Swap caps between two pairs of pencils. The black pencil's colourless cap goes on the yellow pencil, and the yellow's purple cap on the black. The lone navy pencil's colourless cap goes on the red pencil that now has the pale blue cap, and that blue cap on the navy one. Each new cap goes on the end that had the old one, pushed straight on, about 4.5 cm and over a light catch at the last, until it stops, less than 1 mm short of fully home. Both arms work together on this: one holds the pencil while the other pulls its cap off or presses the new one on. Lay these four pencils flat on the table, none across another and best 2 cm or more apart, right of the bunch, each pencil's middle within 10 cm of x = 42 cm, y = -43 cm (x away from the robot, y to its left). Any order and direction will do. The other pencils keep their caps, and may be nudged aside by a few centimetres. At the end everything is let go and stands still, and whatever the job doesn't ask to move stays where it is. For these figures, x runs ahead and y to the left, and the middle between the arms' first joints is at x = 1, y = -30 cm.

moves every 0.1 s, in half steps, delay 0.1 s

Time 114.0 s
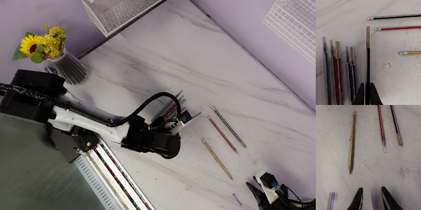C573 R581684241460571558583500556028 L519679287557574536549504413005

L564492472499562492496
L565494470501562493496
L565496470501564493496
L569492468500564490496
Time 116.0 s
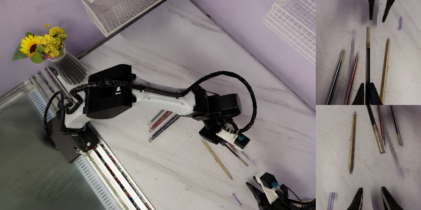C573 R581684241460571558583500556028 L560679272547573450426501432005

L493550489494528501496
L497548495494518498496
L501538498494512495496
L507528501493508492496
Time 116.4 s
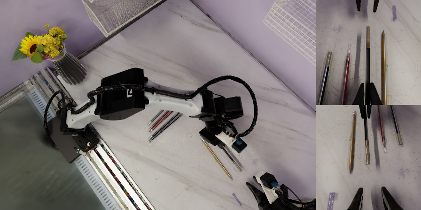C573 R581684241460571558583500556028 L559686270538575445419498441005

R492506514 L507526501493508492496
R480512528 L507532501493506492496
R475516541 L504536501494506495496
R479516545 L504536501494506495496
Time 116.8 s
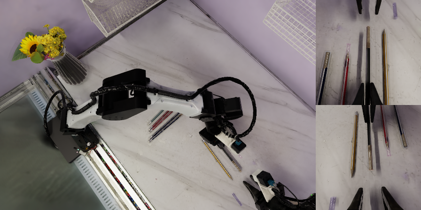C573 R578686243458571556582502558028 L559687270538574445419499442005

R497508536503504497500 L504530501494506495496
R503506531504506495500 L504522501493506492496
R506506528505506497500 L504518501493504492496
R501508527504506498500 L504516501495504493496
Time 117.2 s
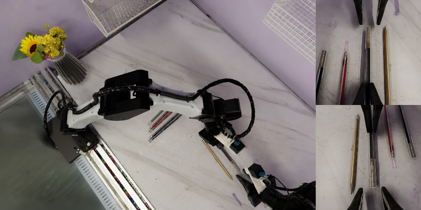C573 R575688247458572556581502558028 L559690270538574445418498442005

R500506526 L506512502494504495496
R501504524 L506510502495504493496
R501504521 L504512501494504495496
R501504521 L503510500495504496496
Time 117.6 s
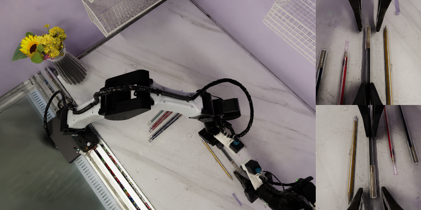C573 R573689250459572556582502557028 L559691270539573444418499443005

R498504522 L500506497
R501504518
R504502514
R508500512
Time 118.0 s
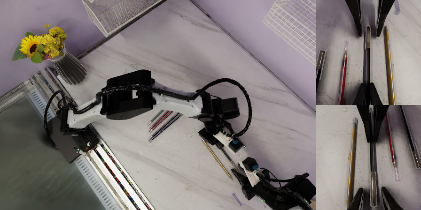C573 R572690252459572556582502557028 L560692270539571442417499444005

R508500509
R508498509
R508498509
R507498508
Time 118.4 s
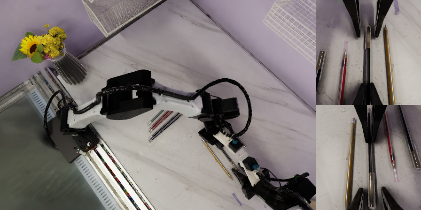C573 R572690252459572557582502557028 L560692270539571441417499444005

R503498505
R502496504
R502496504
R500496503
